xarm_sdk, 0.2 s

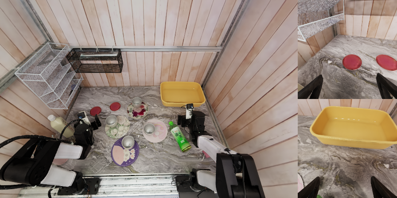R 368 -312 111, 85 2 -53, 4 -100 4, 88. L 359 328 113, 93 30 -22, 31 -95 0, 95. Camera -51 -59 801, 64 -1 -77, -2 -100 0
right.set_servo_cartesian([367.6, -311.7, 110.8, 176.2, -58.2, 5.5])
right.set_gripper_position(792)
left.set_servo_cartesian([359.3, 328.1, 112.7, 179.9, -77.1, 18.1])
left.set_gripper_position(850)

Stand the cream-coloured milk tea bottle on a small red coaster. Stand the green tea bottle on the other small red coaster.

right.set_servo_cartesian([347.7, -297.6, 105.0, 175.8, -43.5, 8.9])
right.set_gripper_position(791)
left.set_servo_cartesian([337.3, 350.1, 113.5, 177.1, -78.5, 33.4])
